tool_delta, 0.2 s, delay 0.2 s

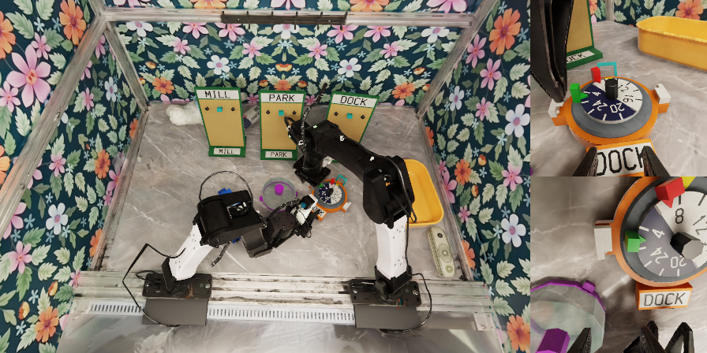R 140 895 502, 1 100 -7, 74 -5 -67, 37. L 156 933 430, 74 23 63, 65 1 -76, 32. Camera 990, 0 86 51, 100 0 0

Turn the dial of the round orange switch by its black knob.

R528525497506502546497 L500500500500500500499
